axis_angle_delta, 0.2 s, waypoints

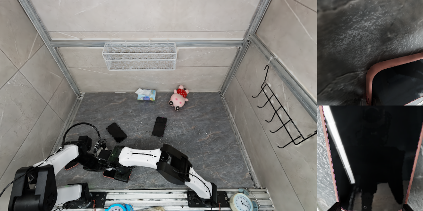R 119 110 31, 0 0 -100, 97 -22 0, 58. L 144 248 19, -10 -41 -91, -18 -89 42, 13. Camera -117 -57 888, 64 -1 -77, -1 -100 0

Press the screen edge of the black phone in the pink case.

right position: -0.1 -0.6 0.5; rotation: -0.80 0.24 0.54 1.0; gripper: 7.4
left position: 0.3 -0.2 -0.2; rotation: 0.03 -1.00 0.09 1.1; gripper: 0.3
